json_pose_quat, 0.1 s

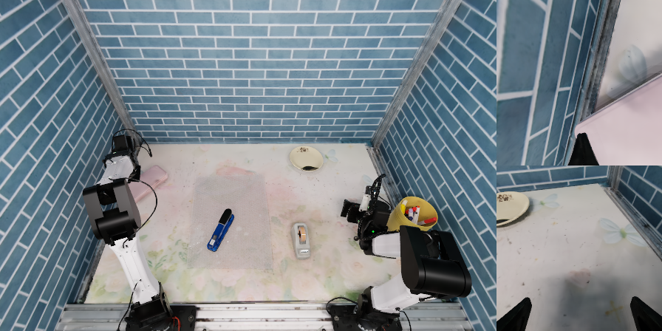R 366 -374 59, 86 -19 -47, -21 -98 0, 93. L 468 539 88, 29 51 -81, 24 -86 -46, 0. Camera -131 50 887, 64 0 -77, 0 -100 0
{"right": {"position": [0.366, -0.374, 0.059], "rotation": [0.054, 0.852, -0.093, 0.512], "gripper": 0.093}, "left": {"position": [0.468, 0.539, 0.088], "rotation": [0.256, -0.948, -0.078, -0.172], "gripper": 0.000}}

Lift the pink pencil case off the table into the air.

{"left": {"position": [0.470, 0.541, 0.087]}}
